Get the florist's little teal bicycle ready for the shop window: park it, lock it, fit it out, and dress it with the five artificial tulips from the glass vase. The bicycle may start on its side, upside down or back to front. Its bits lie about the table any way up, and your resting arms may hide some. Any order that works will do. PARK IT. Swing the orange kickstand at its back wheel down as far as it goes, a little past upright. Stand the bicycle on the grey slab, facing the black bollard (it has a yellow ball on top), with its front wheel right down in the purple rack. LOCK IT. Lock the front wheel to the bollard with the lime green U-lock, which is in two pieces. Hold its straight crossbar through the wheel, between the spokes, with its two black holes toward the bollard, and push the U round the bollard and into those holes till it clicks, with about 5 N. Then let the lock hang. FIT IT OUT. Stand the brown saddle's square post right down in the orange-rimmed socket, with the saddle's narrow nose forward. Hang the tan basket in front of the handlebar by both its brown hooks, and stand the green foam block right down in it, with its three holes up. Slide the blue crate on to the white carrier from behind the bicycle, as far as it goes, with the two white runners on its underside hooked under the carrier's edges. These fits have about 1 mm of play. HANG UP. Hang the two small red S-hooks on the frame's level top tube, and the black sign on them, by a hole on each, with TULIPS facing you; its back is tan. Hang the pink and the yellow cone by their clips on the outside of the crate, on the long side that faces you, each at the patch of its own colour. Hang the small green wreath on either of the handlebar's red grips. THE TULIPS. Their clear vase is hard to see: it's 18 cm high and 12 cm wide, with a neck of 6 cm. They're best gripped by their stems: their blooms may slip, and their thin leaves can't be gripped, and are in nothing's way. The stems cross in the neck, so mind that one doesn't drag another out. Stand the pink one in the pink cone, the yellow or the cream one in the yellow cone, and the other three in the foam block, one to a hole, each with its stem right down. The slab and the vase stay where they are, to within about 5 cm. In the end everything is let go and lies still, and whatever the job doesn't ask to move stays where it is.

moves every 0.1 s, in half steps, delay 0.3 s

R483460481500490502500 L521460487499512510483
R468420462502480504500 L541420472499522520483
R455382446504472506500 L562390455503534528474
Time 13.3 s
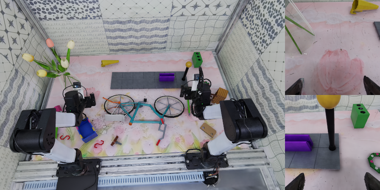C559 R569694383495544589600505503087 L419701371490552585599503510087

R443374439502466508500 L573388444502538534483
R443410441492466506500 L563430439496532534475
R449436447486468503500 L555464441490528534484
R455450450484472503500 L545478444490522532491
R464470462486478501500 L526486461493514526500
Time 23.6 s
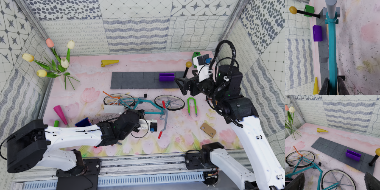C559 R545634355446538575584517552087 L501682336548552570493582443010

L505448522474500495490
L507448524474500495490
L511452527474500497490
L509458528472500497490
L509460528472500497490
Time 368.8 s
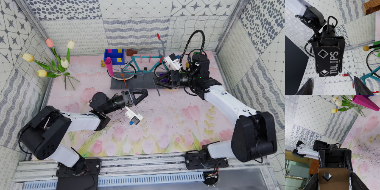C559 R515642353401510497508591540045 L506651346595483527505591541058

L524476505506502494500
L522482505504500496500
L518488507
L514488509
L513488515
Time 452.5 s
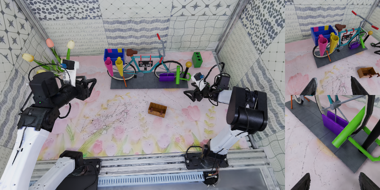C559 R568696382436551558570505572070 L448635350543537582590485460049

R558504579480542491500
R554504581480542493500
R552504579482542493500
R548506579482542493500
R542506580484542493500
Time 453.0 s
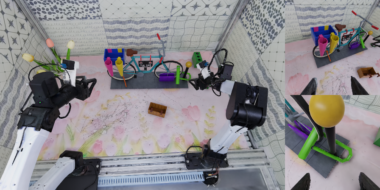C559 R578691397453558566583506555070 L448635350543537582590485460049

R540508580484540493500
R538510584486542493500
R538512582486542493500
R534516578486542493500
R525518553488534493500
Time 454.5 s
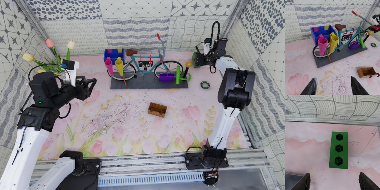C559 R592688430490570571599503510070 L448635350543537582590485460049

R503514520498512496500
R503516514498510496500
R501516512500508496500
R503514514500506496500
R501514514500506496500
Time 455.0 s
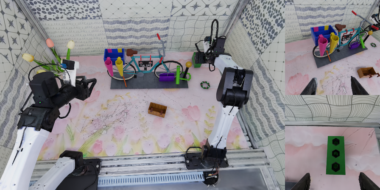C559 R593688433494571571600503506070 L448635350543537582590485460049

R501512512
R502506508
R502498508
R504492506
R502494506
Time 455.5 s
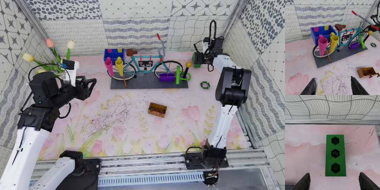C559 R592691433496572569600502503070 L448635350543537582590485460049

R500496504
hold
hold
hold
hold
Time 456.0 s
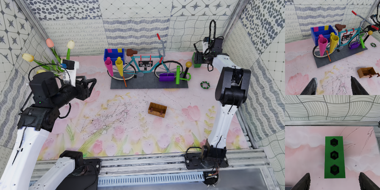C559 R593690434498571570600501502070 L448635350543537582590485460049

hold
R499514512
R499526526500498502500
R498534532
R497536528
R493520514
R493510514
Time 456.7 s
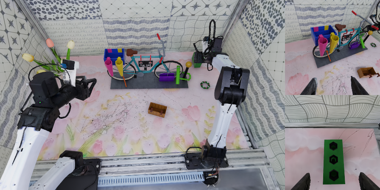C559 R593692437498570571600501502070 L448635350543537582590485460049

R491506516
R493506516
R493514512
R493518510
R493516512
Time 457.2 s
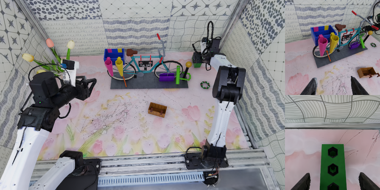C559 R593696441498571571600501503070 L448635350543537582590485460049

R495512510
R494510508
R496508506
R496506504
R496506500
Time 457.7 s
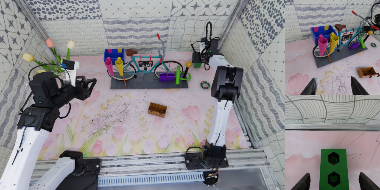C559 R593699443497571571600501503070 L448635350543537582590485460049

R496506498
R496506498
R496506498
R494506498
R494506496
R496504496
R498504496
R498504496
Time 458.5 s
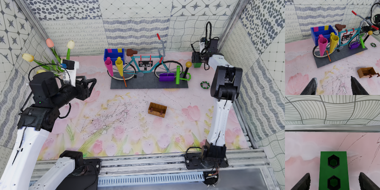C559 R593699444497570571600501503070 L448635350543537582590485460049

R500504496
R500504496
R500504496
R500504496
R500504496
R500504496
R500504496
R500504496498500502460
R500504496498500502460
R500502498498500502460
R500502498498500500461
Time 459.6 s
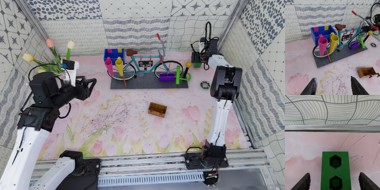C559 R592699444497570571600502503061 L448635350543537582590485460049

R500502498498500500461
R500502498498500500461
hold
hold
hold
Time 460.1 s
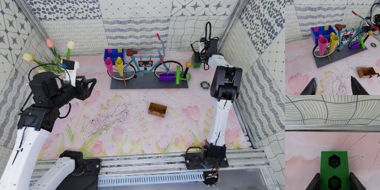C559 R592700444496570571600502503040 L448635350543537582590485460049

hold
R500484498
R500468498
R500450498
R502436500
R502438504
R503440510510500499490
R503440514514500499490
R503440516516502499490
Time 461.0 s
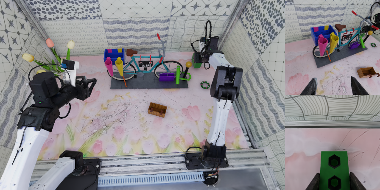C559 R592699442496575566600503503040 L448635350543537582590485460049

R503440516516500499490
R503440516516500499490
R503442516514500499490
R501444516514500497490
R501452514512500497490
R503468510510500499490
R504488508
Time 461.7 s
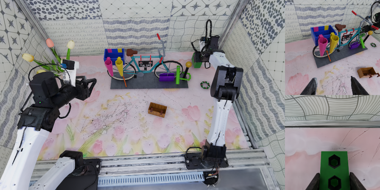C559 R592697442495574567600503503040 L448635350543537582590485460049

R502504504
R500510502
R500512500
R500512498
R500512498
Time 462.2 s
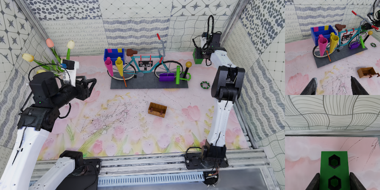C559 R592690444496570571600502504040 L448635350543537582590485460049

R500514498
R500514498
R500514498
R500514498
R500508468496498502490
R499502438494494502490
R498494416492490504490
R500460416500488502490
R502438424508486502490
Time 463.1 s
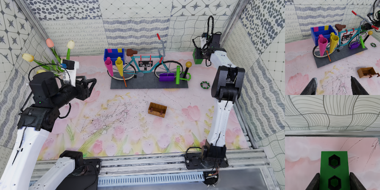C559 R591692442495571570600503504040 L448635350543537582590485460049

R498444424510486503490
R490460421508484502490
R484476419504482502490
R482482419502482502490
R480482419502482502490
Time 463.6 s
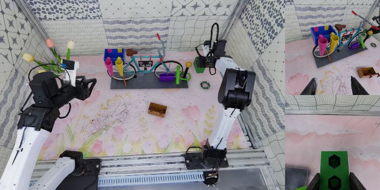C559 R591690424489574566599506509040 L448635350543537582590485460049

R476482417504482502490
R474484419504482502490
R468488418506482502490
R466492420506480502490
R464496420506480500490
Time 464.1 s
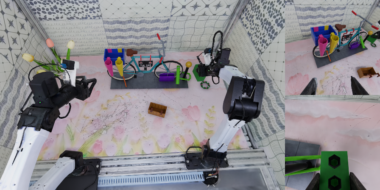C559 R587689407482574564598509518040 L448635350543537582590485460049

R460498424506480500490
R458500424506480498490
R454502426508478498490
R452504425508478498490
R444506425510476499490
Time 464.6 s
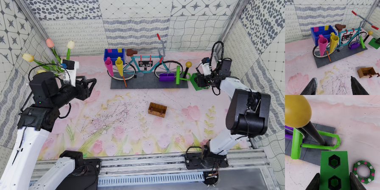C559 R581689390475573563596509528040 L448635350543537582590485460049

R442506427510474497490
R445510433510474495490
R453510442510476495490
R460514452508480494490
R470510464506484496490
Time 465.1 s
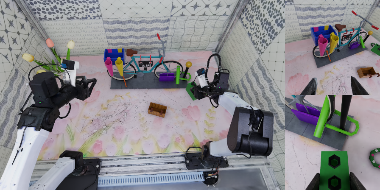C559 R573690375469571563592506539040 L448635350543537582590485460049

R479516481504488498490
R488522491504492500490
R490528493
R492530494
R492528496
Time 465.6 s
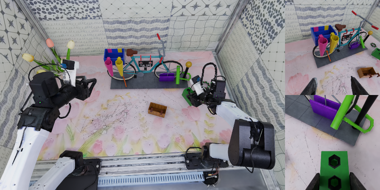C559 R567692368465569564588501547040 L448635350543537582590485460049

R492526496
R492528496
R492530494
R492526492
R492518492
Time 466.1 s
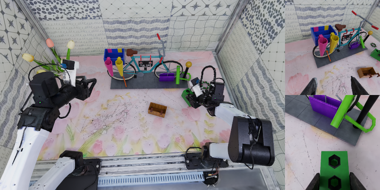C559 R567696368465567565588500547040 L448635350543537582590485460049

R492514492
R492514492
R493514490494496500490
R493516490494496500490
R493516490494496502490
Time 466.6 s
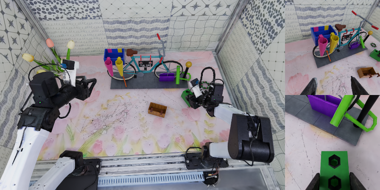C559 R567697368465567566588499547040 L448635350543537582590485460049

R495514490494498502490
R496508492
R498502496
hold
hold
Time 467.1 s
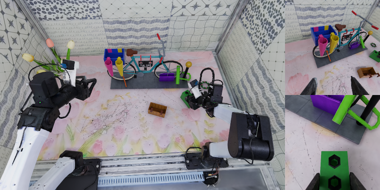C559 R567699367464568564587501549040 L448635350543537582590485460049

R498500498498500500527
R498500498498500500527
R500500498498500500525
hold
R502496502
R502496504
R502494504490500492500
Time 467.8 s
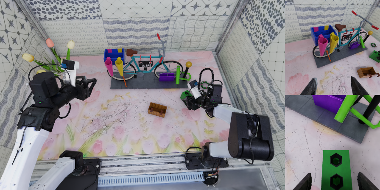C559 R566700367463569563587501549066 L448635350543537582590485460049

R504492502477502485500
R504490504467502476500
R508496500459502472500
R513512487449504469500
R515524475444506467500
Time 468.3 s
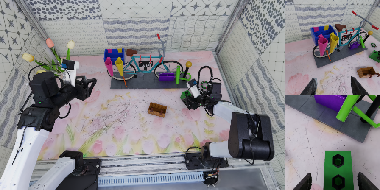C559 R565698367465573559587502550066 L448635350543537582590485460049

R518524471442506467500
R518520469442506467500
R520516467442506465500
R520512465442506465500
R520510463442506465500
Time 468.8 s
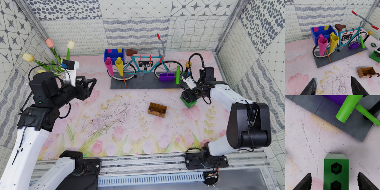C559 R564696370477590538586500551066 L448635350543537582590485460049

R522508463442506465500
R520510463455506474500
R520510463469506480500
R518508467481504487500
R515506475487504489500
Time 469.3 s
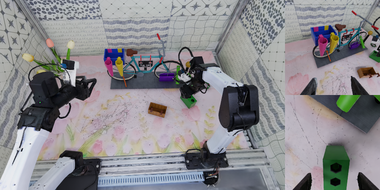C559 R564695370493599511586500551066 L448635350543537582590485460049

R511504485490502492500
R511504489492502494500
R506504492494502496500
R504504498
hold
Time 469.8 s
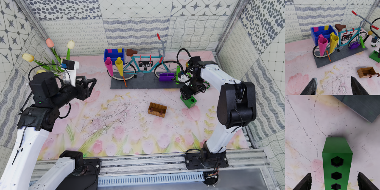C559 R566696366499600502587500550066 L448635350543537582590485460049

hold
hold
hold
hold
R500506502
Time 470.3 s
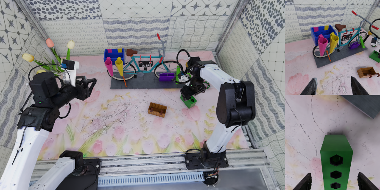C559 R567697366501600500587500549066 L448635350543537582590485460049

R500512502
R500512502
R500516502
R500520502
R500522500
R500522498
R500520494498500500460
R502516494498500500460
R502514492498500500460
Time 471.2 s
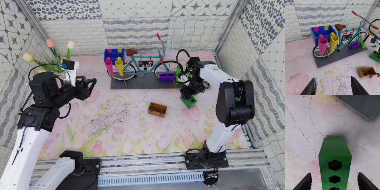C559 R567698367500600501587499549066 L448635350543537582590485460049

R500514492498500500462
R500514492498500500461
R503514490498500500461
R503514490
R503514490
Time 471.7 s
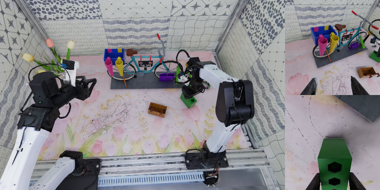C559 R567698367500600501587499549040 L448635350543537582590485460049

R503514490
R503514490
R503514490
R503514490
R503514490
R501514490
R501514490
R503514490
R503514490
R503514490
R501514490
R503514490496500500514
R503514490496500500509
R501514490498500500509
R500504496
R500494504
R500492506
R500492506
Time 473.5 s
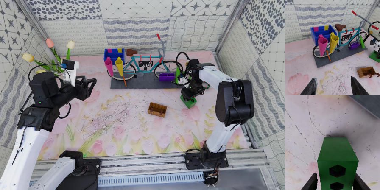C559 R567701365501600499587500549049 L448635350543537582590485460049

R500492506
R500494506
R500494506
R500494506
R500494506
R500494506
R500494506
R500494506
R500494506
R500496504
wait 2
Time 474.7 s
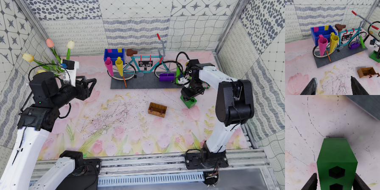C559 R567701366501600500587499549049 L448635350543537582590485460049

hold
R500498500500502500460
R500498500500502500460
R500498500500502500461
R500498500500500500461
R500498500500500500461
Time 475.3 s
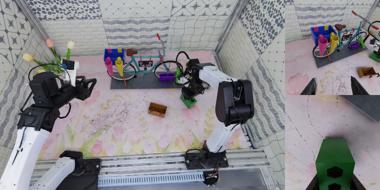C559 R567700366501600501587499549040 L448635350543537582590485460049

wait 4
R500474498
R500448498
R481434481502492500490
R460430460502482498490
R439444441500472496490
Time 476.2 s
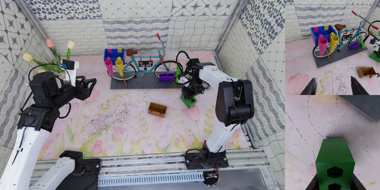C559 R567699367501600501587499549040 L448635350543537582590485460049

R429458438498466496490
R437474445498468496490
R438480453498468494490
R436482459500466494490
R440484465500470494490
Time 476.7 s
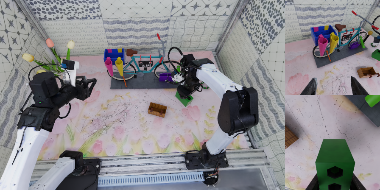C559 R556686361500600505579497561040 L448635350543537582590485460049

R435482475504468496490
R429478480508466496490
R439484485508470498490
R439494485508468496490
R446504489506468496490
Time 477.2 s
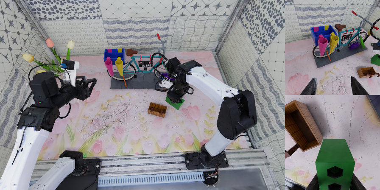C559 R542683354500600506565495576040 L448635350543537582590485460049

R444508491508468496490
R460510498506476498490
R468518502506480496490
R472524505506484496490
R470528502504482496490
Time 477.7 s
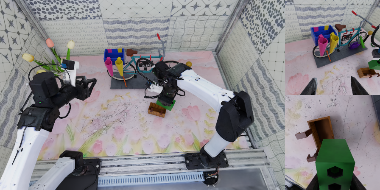C559 R530680350499599510549492587040 L448635350543537582590485460049

R472530501504484496490
R478532501502486496490
R482532499502486496490
R484534497500486494490
R484538495500486494490
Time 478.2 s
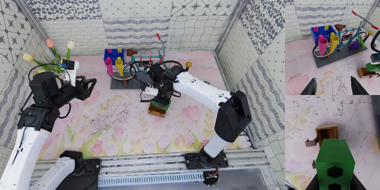C559 R525681350497599514541489591040 L448635350543537582590485460049

R486536495500488494490
R492532498500490494490
R496530498498494494490
R498528500498494494490
R500528498498496494490
